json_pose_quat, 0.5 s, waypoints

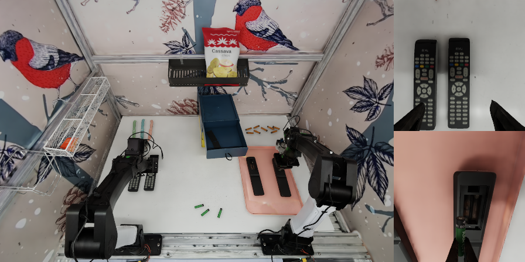R 325 -359 57, 3 0 -100, -3 -100 0, 9. L 311 296 107, 45 0 -89, 0 -100 0, 80. Camera -116 53 880, 64 1 -77, 0 -100 -1
{"right": {"position": [0.325, -0.359, 0.057], "rotation": [0.001, 1.000, -0.017, 0.015], "gripper": 0.009}, "left": {"position": [0.311, 0.296, 0.107], "rotation": [0.000, -0.972, 0.002, -0.233], "gripper": 0.080}}

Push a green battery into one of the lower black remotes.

{"right": {"position": [0.328, -0.362, 0.062], "rotation": [-0.001, 1.000, -0.024, 0.013], "gripper": 0.000}, "left": {"position": [0.309, 0.296, 0.108], "rotation": [0.001, -0.973, 0.003, -0.230]}}
